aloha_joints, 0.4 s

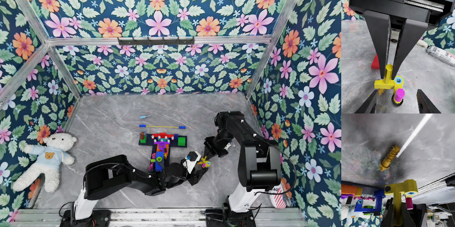R joints 1 97 69 -77 -26 58, 235 -225 104, -26 43 -86, -87 -50 1, 10. L joints -71 121 55 53 -10 -14, 202 -201 91, 47 -85 -24, -84 -51 19, 54. Camera -119 -67 883, 62 1 -78, 0 -100 -1
[-1.239, 2.120, 0.966, 0.918, -0.173, -0.240, 0.58, 0.025, 1.686, 1.203, -1.349, -0.462, 1.018, 0.11]

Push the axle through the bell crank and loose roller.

[-1.226, 2.149, 0.957, 0.973, -0.135, -0.619, 0.58, 0.003, 1.711, 1.212, -1.365, -0.493, 0.973, 0.00]
